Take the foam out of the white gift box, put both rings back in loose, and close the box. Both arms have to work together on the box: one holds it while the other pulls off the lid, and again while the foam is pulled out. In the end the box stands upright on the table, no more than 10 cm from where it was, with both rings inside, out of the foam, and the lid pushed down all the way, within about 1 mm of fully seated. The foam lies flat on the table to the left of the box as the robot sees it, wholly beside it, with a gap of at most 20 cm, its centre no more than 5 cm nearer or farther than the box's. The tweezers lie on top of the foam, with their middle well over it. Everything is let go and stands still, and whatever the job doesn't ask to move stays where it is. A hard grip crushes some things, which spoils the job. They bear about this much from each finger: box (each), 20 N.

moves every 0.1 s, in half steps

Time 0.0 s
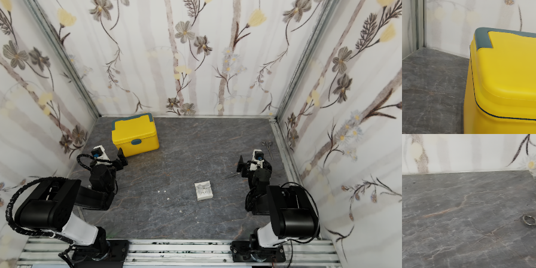C552 R563695367507519598600501493095 L397690369472513595595488529096

R486500494489498499500 L527504486496504501500
R471500486479496498500 L553508474492506502500
R463498482470496498500 L571510465490508503500
R461502482465496496500 L574510462490508503500
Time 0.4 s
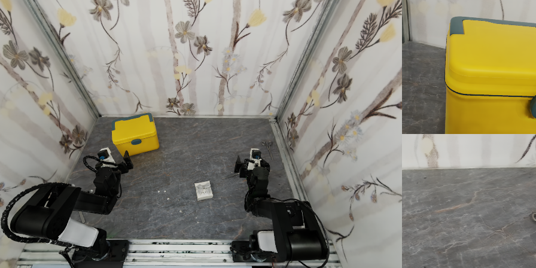C552 R559693365504523597600500496095 L405690366478515596597490524096

R467522479455500495500 L567516457488504501500
R469536472450500494500 L562522457486502502500
R470536467450502494500 L560522457486500502500
R470530467453502495500 L558524456484498503500
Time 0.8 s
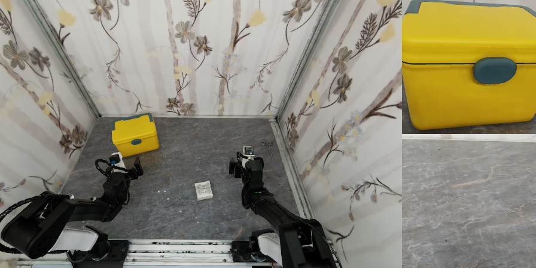C552 R552693363501540592600497500095 L419691360485518597598492517096

R470522467455502495500 L554524457485498505500
R471516467457502494500 L554522457487498504500
R471510467457502494500 L555520459487498504500
R473510464458502493500 L558514462488498503500
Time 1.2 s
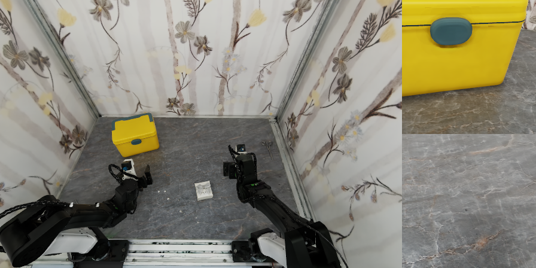C552 R544694359499559581600496504095 L433696352491526596599496510096

R473508464458502493500 L559508466490498503500
R472516462456502492500 L561506466490498503500
R472516462456502492500 L558510464490498503500
R472514462456500492500 L558514464488498503500
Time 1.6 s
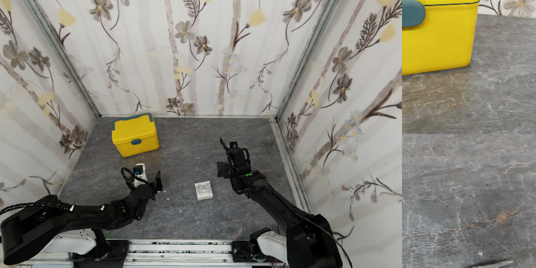C552 R537695356498573568600495508095 L446697346497531595600496505096

R472510462458500492500 L558518462487496506500
R472508462458500493500 L558518464488498508500
R469508459458500493500 L558516462488498508495
R469506457458498493500 L555518461490498507495
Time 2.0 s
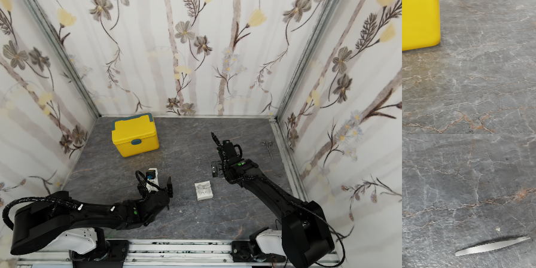C552 R531695353499584554599494511095 L459699340501537593600497500093

R466506456458498493500 L555518461490498507500
R466506456457498494500 L558516462490500507500
R466506454457498494500 L558514462490500509500
R468504453457496494500 L556512463492500509500
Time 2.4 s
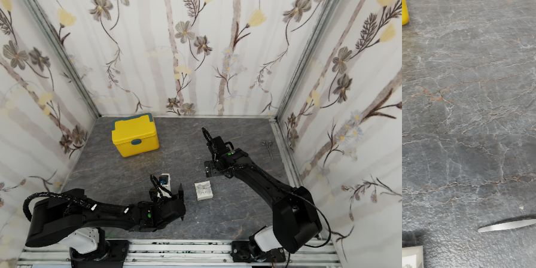C552 R525695350500592538599494514095 L472701333505543590600497495092

R467504451457496494500 L557514460492502509500
R467502451455496495500 L555514461493502510500
R466502449455496495500 L558514462493502510500
R468502449455496495495 L560514464492504509500
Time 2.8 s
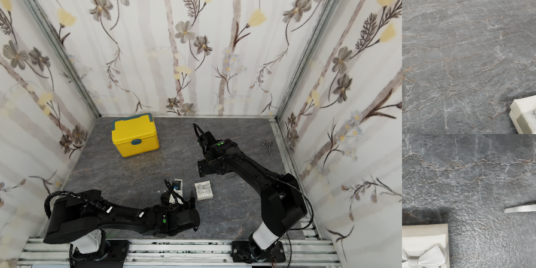C552 R518695347500597524598496518095 L483703328508547588600498492092

R468500447455496495495 L560516462490504509500
R472500446456496492500 L556516463490506509500
R482498453465498494500 L538514472493504510500
R488498453469498493500 L528514475493504510500
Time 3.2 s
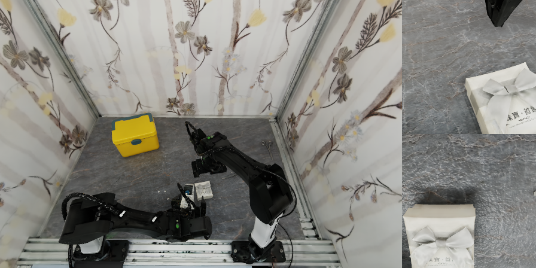C552 R512696343500600506598498521090 L495705322512551585599498488092

R492496459471498492500 L523512479495502510500
R491496463473498493500 L527512479495502510500
R492496465475498493500 L525510480496502509500
R496496464477498492500 L518508484496502509500
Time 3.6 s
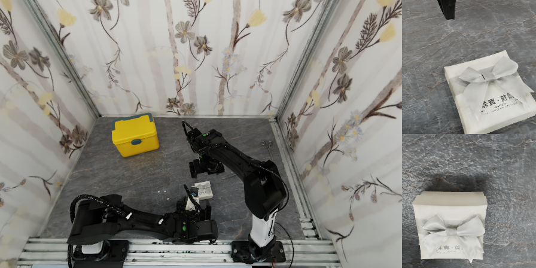C552 R509696342501600498597499522090 L500706319513554584599499486092

R497496468479498494500 L511508486498502509500
R497496470479498494500 L509508487498502509500
R500496471481500493500 L511508488498502509500
R500496471481500493500 L513506488498502509500
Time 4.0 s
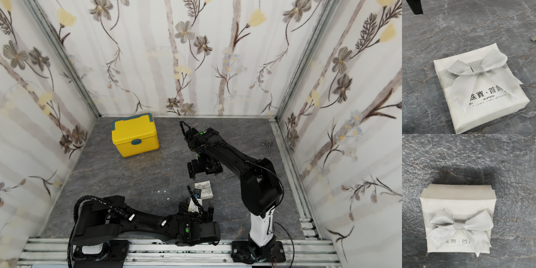C552 R508696340502600494597500523090 L502706318513555583599499485092

R500496471482498495500 L514506490498502507500
R502496472484498494500 L506506492500500506500
R505496476486498494500 L500506494500500508500
R506496477488500493500 L496504495500500508500
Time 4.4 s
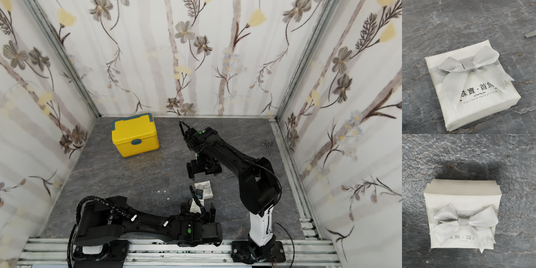C552 R507696340502600491597500523090 L504707317514556582599499484092

R506494477490500495500 L497504497500500508500
R506496477490500495500 L499502496502500506500
R507496481490500495500 L499502496502500506500
R505496488493500496500
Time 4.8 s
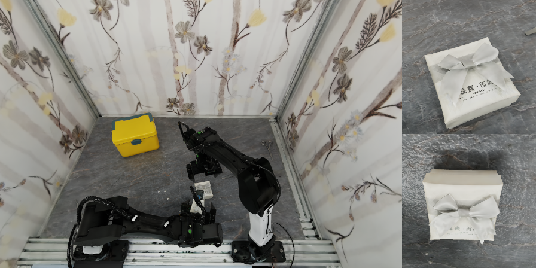C552 R507695338503599488597500523090 L504707316513556582599500484092

R504498493
R503500495
hold
hold
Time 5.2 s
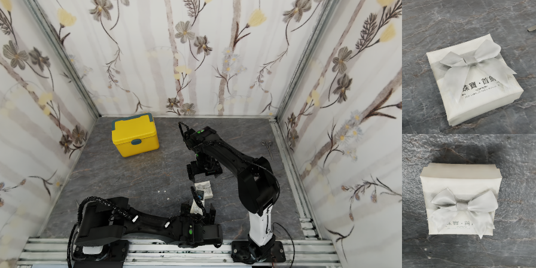C552 R508695337504599486597499523090 L503708316512556582599502484092

L501496502
hold
hold
hold
hold
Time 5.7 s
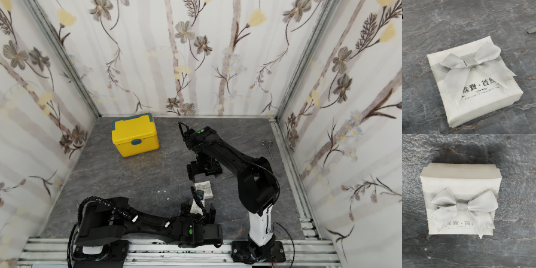C552 R508695337504599486597499523090 L503707316512556582599502484092

hold
R499530496496500499500
R496560493491502498500
R496558493491502498500
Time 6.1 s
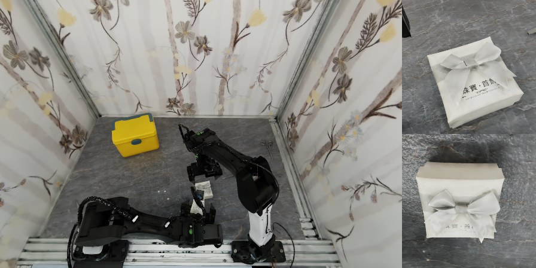C552 R508698336505599484597499523090 L503707316512556582599502484092

R492570494491502498500
R489574497492504500500
R491558498494504502500
R491560498494504502500
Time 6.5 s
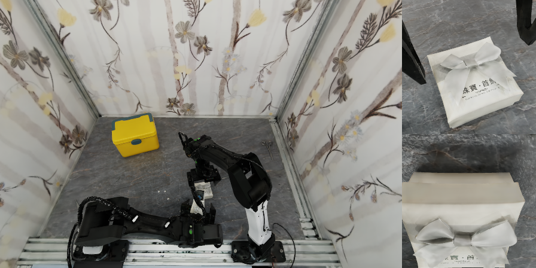C552 R508709334507597477598498522090 L503707316512556582599502484092

R490556501497502503500
R492546500
R494546502
R497542503
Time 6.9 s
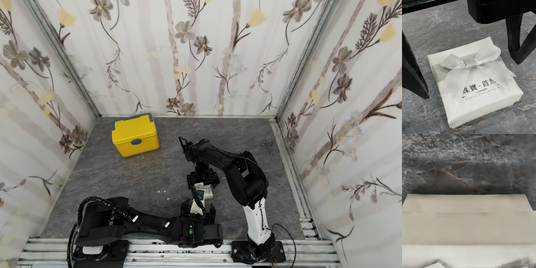C552 R507715334506597476598499521090 L503707316512556582599502484092

R497532503
R498530501
R499526502
R500522500
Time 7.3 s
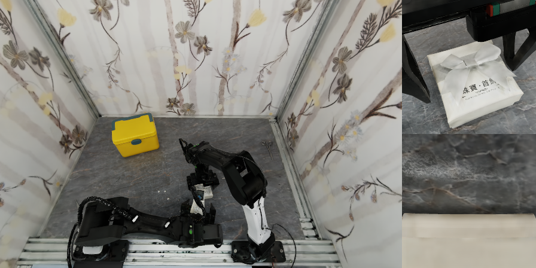C552 R506719334506597477598499521090 L503707316512556582599502484092

R500516500
R501510498499500498495
R501508498499500498495
R501508498499500498495
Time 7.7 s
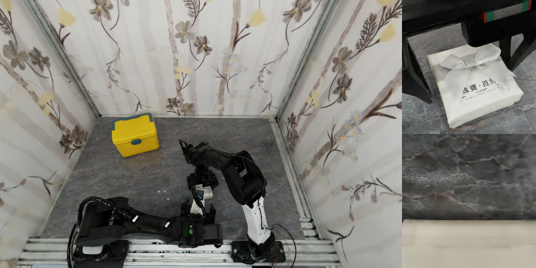C552 R506720334506597477598499521085 L503707316512556582599502484092

R503508497499500498495
R504508499499500498495
R504506499499500498495
R502502499500500500495
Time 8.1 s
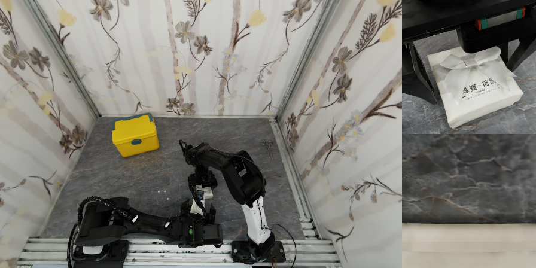C552 R506721334506597476598499521079 L503707316512556582599502484092

R502500499500500500495
R500500500500500500495
R501498502500500500495
R499498502500500500495
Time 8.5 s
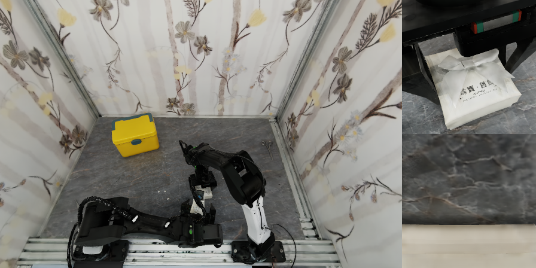C552 R507721334506597476598499521072 L503707316512556582599502484092

R499498502500500500495
hold
R499498502500500500507
R499482502
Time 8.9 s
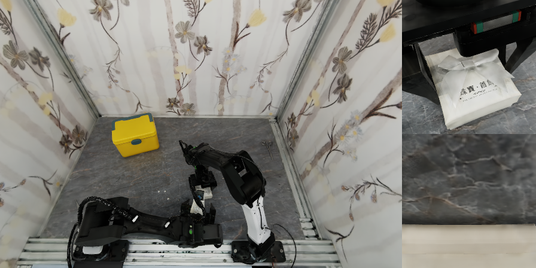C552 R507721334506597476598499521072 L503707316512556582599502484092

R499468502
R501470502500516500500
R502476499500530500500
R503482497500542500500
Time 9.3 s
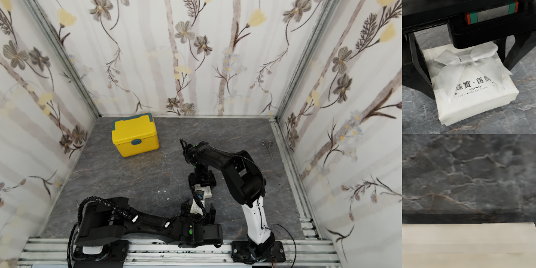C552 R506720334506597476599498515072 L503707316512556582599502484092

R501484496501548502500
R501486498501552502500
R500484500504552505500
R495478504506538507500
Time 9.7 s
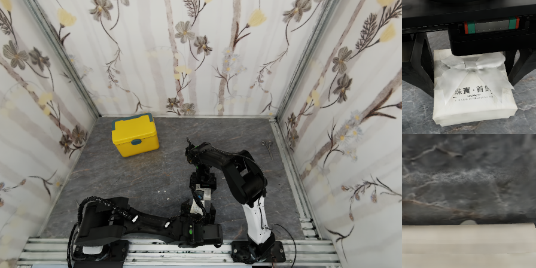C552 R507721333502596473600496492072 L503707316512556582599502484092

R495478506506524507500
R496478507506514507500
R497480505506508507500
R497480505506506505500
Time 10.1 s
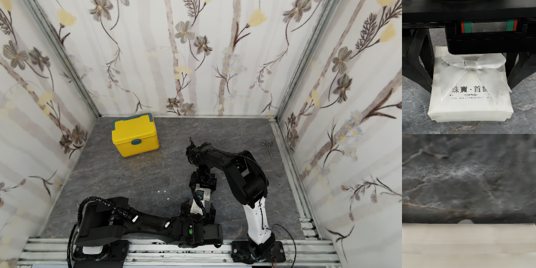C552 R506721333500597474599496486072 L503707316512556582599502484092

R499480504504504505500
R499480504504504505500
R501488502
R500494500
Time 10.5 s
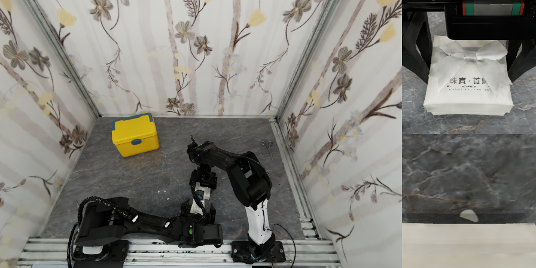C552 R506718334497597476599499483072 L503707316512556582599502484092

hold
R501502498
R501504498
R501504498
R501504498
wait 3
L503526516508500500500
L503550530516500497500
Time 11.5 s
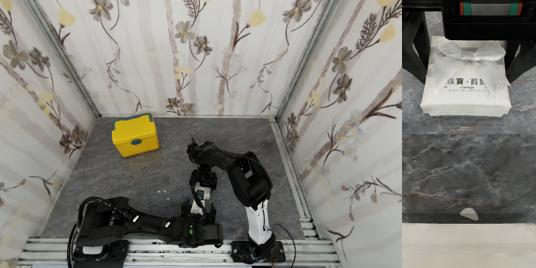C552 R506718334497597476599499483072 L504708317513555583599501484092

L500562535518500499500
L497562540519500501500
L504542543517498495500
L508528541517498493500
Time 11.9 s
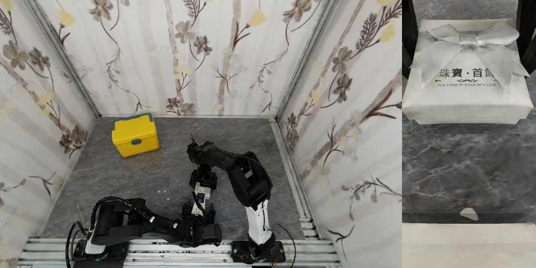C552 R506718334497597476599499483072 L504718321513549586598504483092

L504522534515498494500
L500520529510500497500
L497518526508500498500
L497516526
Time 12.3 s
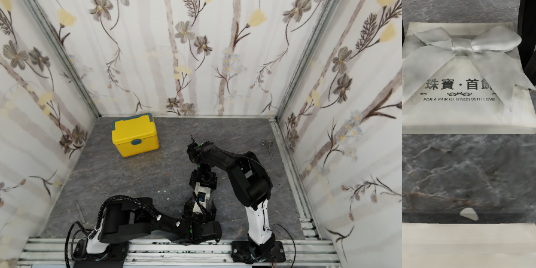C552 R506718334497597476599499483072 L506721325515545588598502483092

L494516523
L492518515
L490522509
L488526508
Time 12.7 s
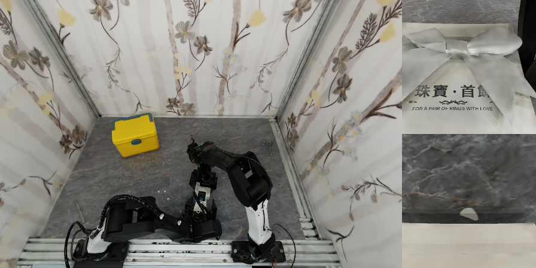C552 R506718334497597476599499483072 L507723326515544589598501482092

L485524506
L485518506
L485518506
L485518505499498504495
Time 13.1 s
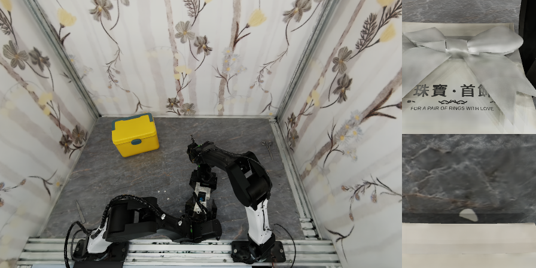C552 R506718334497597476599499483072 L507723326515543589599501483092

L485518505497498505495
L487516504497498505495
L488516503497500503495
L490516503497500503495
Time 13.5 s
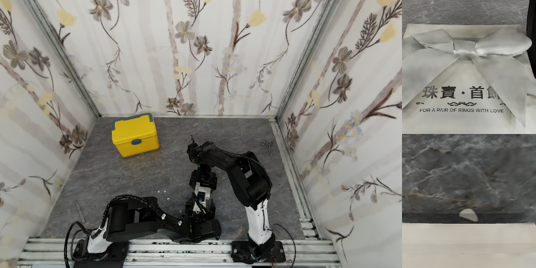C552 R506718334497597476599499483072 L506723327514541590599501484083

L494516500495500504495
L496516499495500504495
L498514499495502504495
L499512498494502502495
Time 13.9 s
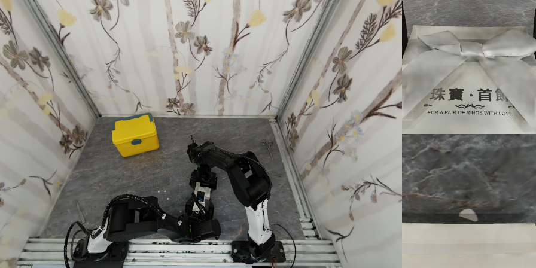C552 R506718334497597476599499483072 L505723328513541590599502485077

L499512498494502502495
L501512496494502502495
L501512496494502502495
L502512493494504502495
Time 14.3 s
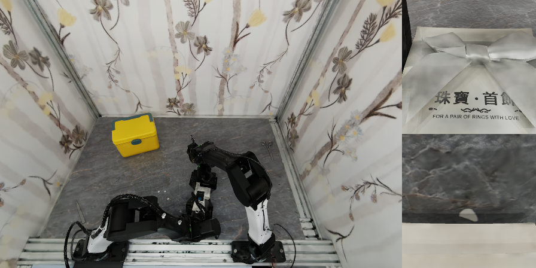C552 R506718334497597476599499483072 L505723328513540591599502485071

L504512493494504502495
L504512493494504502495
L504512493494504502500
L504512493494504502500
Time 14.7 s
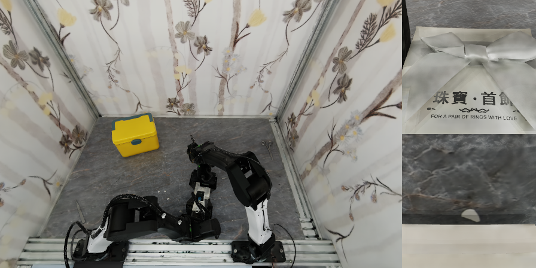C552 R506718334496597476599499483072 L505723328512540591599502486069

L504512493494504502500
L504512493494504502507
L504512493494504502500
L504512493494504502500
L504512493494504502500
L504512493494504502500
L504512493494504502500
L504512493494504502500
L504512493494504502500
L504512493494504502500
L504512493494504502500
L504512493494504502500
L504512493494504502500
L504512493494504502500
R501486498 L504512493494504502500
R501474498 L504512493494504502500
R502464499 L504512493494504502500
R502452499 L504512493494504502500
R501442502 L504512493494504502500
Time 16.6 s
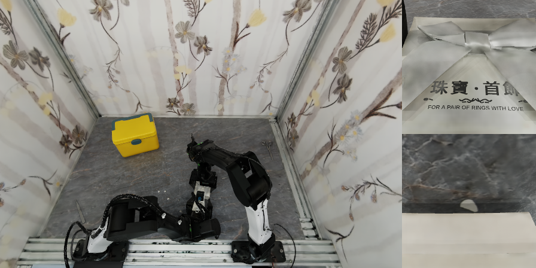C552 R506715334497597474599498483072 L505723328512540591599502486069

R502436508 L504512493494504502500
R500446508 L504512493494504502500
R500458508506498505500 L504512493494504502500
R497470511508498506500 L504512493494504502500
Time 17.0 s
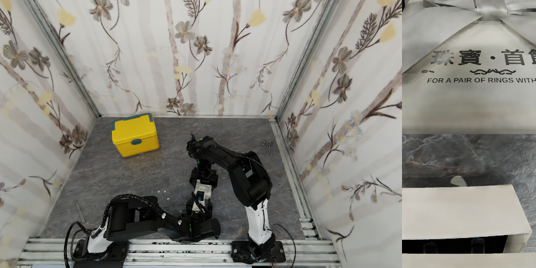C552 R507711332500596471598495483072 L505723328512540591599502485069

R492474517510498507500 L504512493494504502500
R489474520513498509500 L504512493494504502500
R488476522513498509500 L504512493494504502500
R490478522513498509500 L504512493494504502500
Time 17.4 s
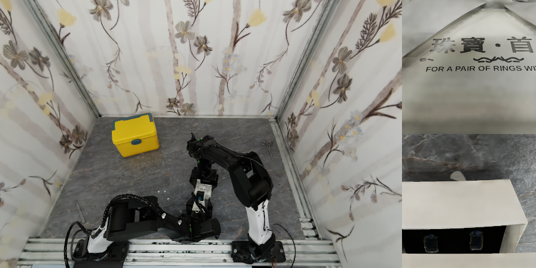C552 R507709333499596472599496483072 L505723328512540591599502485069

R492484517510498507500 L504512493494504502500
R495494512507500504500 L504512493494504502500
R496502507 L504512493494504502500
R497504505 L504512493494504502500
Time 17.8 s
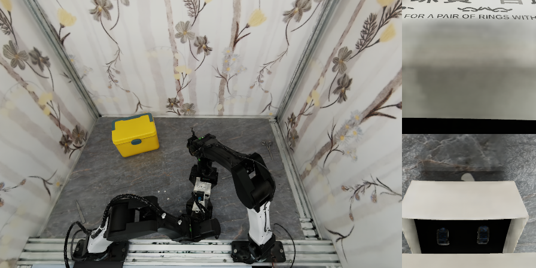C552 R506707334497597475599499483072 L505723328512540591599502485069

R499504502 L504512493494504502500
L504512493494504502500
L504512493494504502500
L504512493494504502500
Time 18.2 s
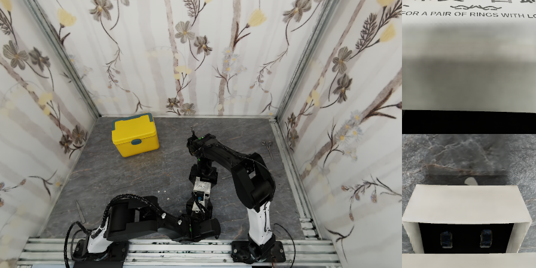C552 R506708335496597476599500483072 L505723328512540591599502485069

R501502498 L504512493494504502500
R501502498 L504512493494504502500
R501502498 L504512493494504502500
R501502498 L504512493494504502500
R501502498 L504512493494504502500
R501502498 L504512493494504502500
R505502526 L504512493494504502500
R511500551 L504512493494504502500
R515506579 L504512493494504502514
R519518586 L504512493494504502514
R520526575493494496500 L502512493494504502510
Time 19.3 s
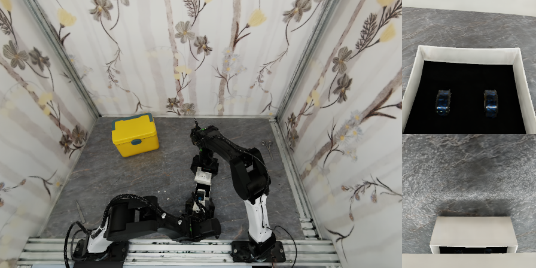C552 R507707349494598479598502480072 L506723328513541590599501485081

R520532569491492496500 L498508494495502504500
R520534569493492496500 L497502497495502506500
R519534559493494496500 L498498499495502506500
R517556537493494496500 L500498506495502504500
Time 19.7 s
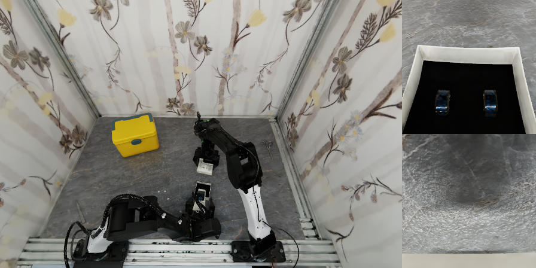C552 R509711361495598479598501481072 L506723328513541590599501485081

R513574515491494496500 L500498513
R507576502491494496500 L500498513
R502574501493496498500 L501498510
R502566501 L502496506496502501495
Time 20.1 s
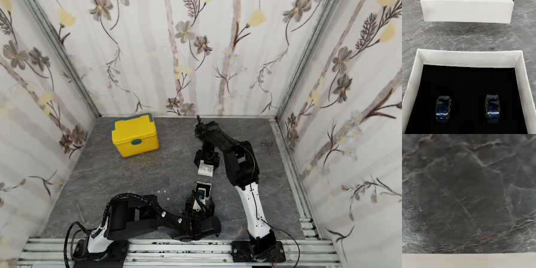C552 R510719362496597477598499482072 L506723329513542590599502485081

R502560501 L501496504498502501495
R502548501 L501496504498502501495
R504538499 L502496501498502501495
R504530499 L502498499498502501495
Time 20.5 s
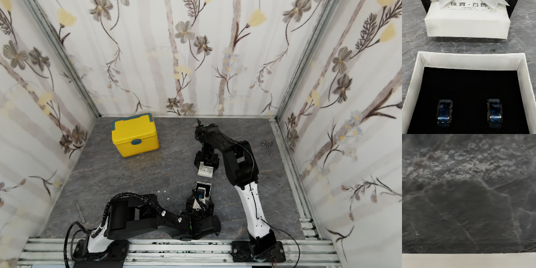C552 R510722362496597477598500482072 L505723330513542590599502485076

R503528497 L502498499498502501495
R505528494496496499516 L501498498498502501495
R505528494493496498516 L503498497498502501495
R505524494495498497510 L503498497498504501495
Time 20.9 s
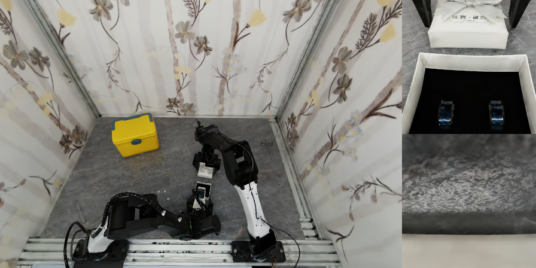C552 R510724362496597477599500483087 L505723330513542590599502485069

R503516497 L503498497498504501495
R502506499 L503498495498504501495
R502506499 L503496497
R502480499 L503498495498504501507
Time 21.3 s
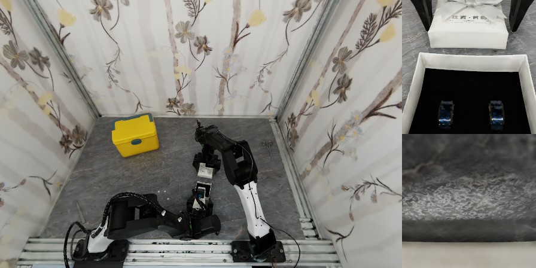C552 R510725362496597476599500483087 L505723330513542590599502485069

R502456499 L503498495
R501426498 L503498495
R499400496 L503498495
R500412492 L503498495
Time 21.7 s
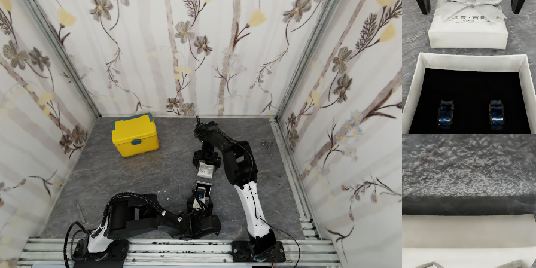C552 R510719363497597476599499484088 L505723330513542590599502485069

R497418461498500501495 L503498497
R493422433499500502495 L503498495
R492422429 L503496495
R481430422506502505495 L503496495
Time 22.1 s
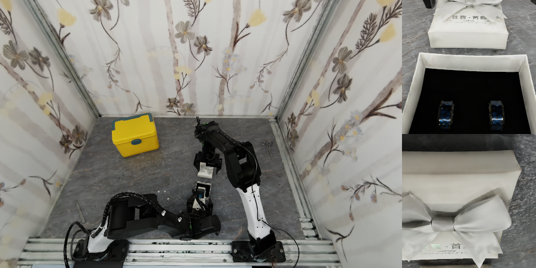C552 R512714356499596472599496484083 L505723330513542590599502485069

R474448420508502506495 L503498495
R474464420506504507495 L503498495
R471474436509504508495 L503498495
R470476455509506510495 L503498495
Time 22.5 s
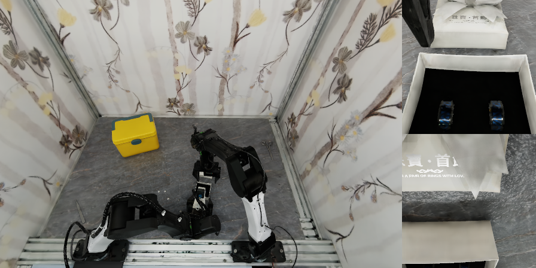C552 R511712343502596471599494486075 L505723330513542590599502485069

R473478464510506512495 L503498495
R475476470510506512495 L503498495
R476474476510506512495 L503496495
R477474484510506512495 L503498495
